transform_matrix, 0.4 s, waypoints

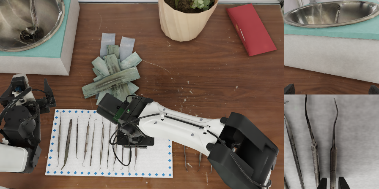R 198 5 23, -1 0 -100, -3 -100 0, 17. L 354 327 96, 95 22 -21, 20 -97 -10, 92. Camera -2 -1 850, 40 -1 -92, -1 -100 1
right matrix: 1.000 -0.029 -0.010 0.198 -0.029 -1.000 0.004 0.005 -0.010 -0.004 -1.000 0.023; gripper: 0.017
left matrix: 0.222 0.203 0.954 0.354 -0.052 -0.974 0.220 0.327 0.974 -0.099 -0.205 0.096; gripper: 0.092

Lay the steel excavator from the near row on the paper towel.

right matrix: 1.000 -0.026 -0.010 0.194 -0.026 -1.000 0.005 -0.026 -0.010 -0.005 -1.000 0.067; gripper: 0.023
left matrix: 0.222 0.203 0.954 0.354 -0.052 -0.974 0.220 0.327 0.974 -0.098 -0.205 0.097
